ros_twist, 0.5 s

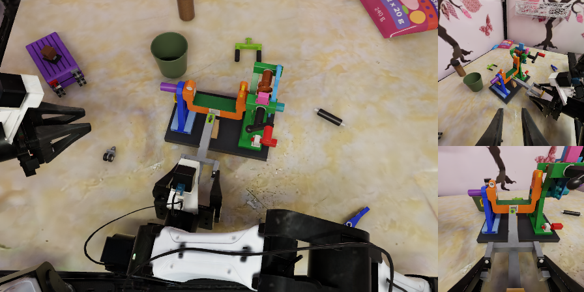R 222 61 78, 95 -20 -24, -21 -98 0, 72. L 250 231 233, 45 -84 -29, -88 -47 0, 25. Camera -2 12 712, 41 1 -91, 1 -100 -1

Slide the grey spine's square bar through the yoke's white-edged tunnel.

right_twist: {linear: {x: -0.001, y: 0.000, z: 0.001}, angular: {x: 0.00, y: 0.00, z: 0.00}}
right_gripper: {position: 0.031}
left_twist: {linear: {x: 0.000, y: 0.000, z: 0.000}, angular: {x: 0.00, y: 0.00, z: 0.00}}
left_gripper: {position: 0.025}
